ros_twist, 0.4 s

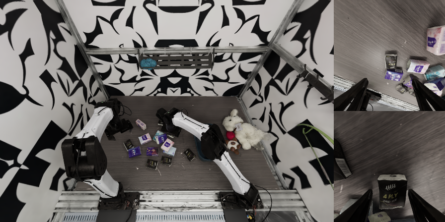R 385 33 21, 17 -7 -98, -42 -91 -1, 69. L 314 329 123, -1 0 -100, 55 -83 0, 87. Camera -54 65 801, 63 0 -78, 0 -100 0

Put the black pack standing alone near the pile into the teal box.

right_twist: {linear: {x: -0.001, y: 0.000, z: -0.001}, angular: {x: -0.01, y: 0.01, z: 0.00}}
right_gripper: {position: 0.067}
left_twist: {linear: {x: 0.001, y: 0.000, z: 0.000}, angular: {x: 0.00, y: -0.01, z: 0.00}}
left_gripper: {position: 0.087}
